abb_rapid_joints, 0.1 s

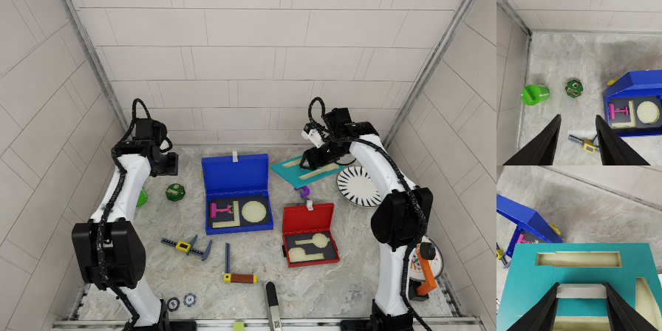R joints 11 122 122 -65 -20 -13, 483 -156 191, 30 41 -86, 51 -83 -22, 60. L joints 4 99 94 -53 1 2, 440 322 220, 53 1 -85, 2 -100 0, 49. Camera -122 66 886, 65 -1 -76, -1 -100 1
T_ROB_R: MoveAbsJ [10.7,122.5,121.9,-65.2,-20.3,-13.4], vmax, fine, tool0;
T_ROB_R: g_MoveTo 59.9;
T_ROB_L: MoveAbsJ [4.2,99.2,94.3,-53.1,0.9,1.6], vmax, fine, tool0;
T_ROB_L: g_MoveTo 49.0;

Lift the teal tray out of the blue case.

T_ROB_R: MoveAbsJ [8.7,129.4,131.7,-70.2,-23.6,-15.3], vmax, fine, tool0;
T_ROB_R: g_MoveTo 48.6;
T_ROB_L: g_MoveTo 50.1;
